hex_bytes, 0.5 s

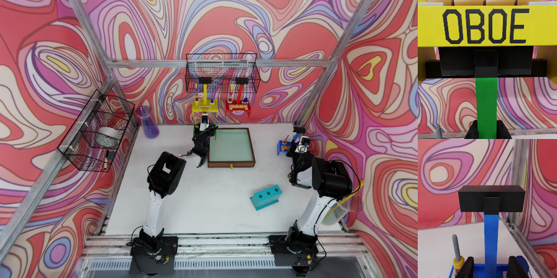R 481 750 598, 22 0 98, 98 0 -22, 33. L -28 660 687, 0 -13 99, 100 3 0, 14. Camera 885, -1 77 64, 100 1 0

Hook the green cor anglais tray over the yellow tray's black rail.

800800800800800800A507BD8108767E78027F7FFF
